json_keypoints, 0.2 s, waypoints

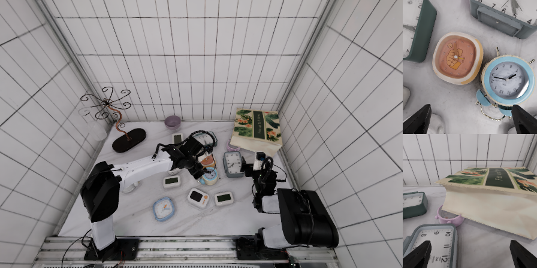R 366 -321 114, 98 1 -19, 1 -100 1, 93. L 338 -45 98, 34 -35 -87, -82 -56 -10, 93. Camera -54 -59 800, 65 0 -76, 0 -100 0
{"right": {"points": [247.8, -321.9, 136.3, 365.2, -264.9, 113.2, 366.3, -377.5, 114.8]}, "left": {"points": [296.9, -3.5, 202.9, 291.6, -76.7, 92.5, 384.5, -14.0, 104.0]}}

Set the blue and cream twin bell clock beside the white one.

{"left": {"points": [296.0, -27.4, 202.3, 273.1, -92.3, 89.0, 372.3, -39.2, 94.5]}}
